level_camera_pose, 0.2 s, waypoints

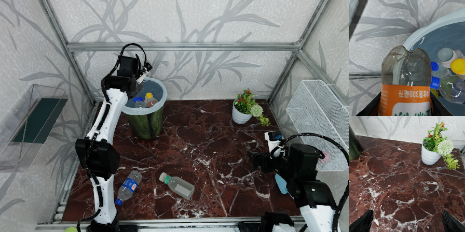R 339 649 360, -19 54 82, 97 0 23, 90. L -196 566 665, -16 61 77, 69 63 -36, 54. Camera 886, 0 77 64, 100 0 0
R585662340481554582597500523090 L451641416484561577569563464054

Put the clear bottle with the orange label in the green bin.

R585662340481554582597500523091 L453642415479564574569564465051
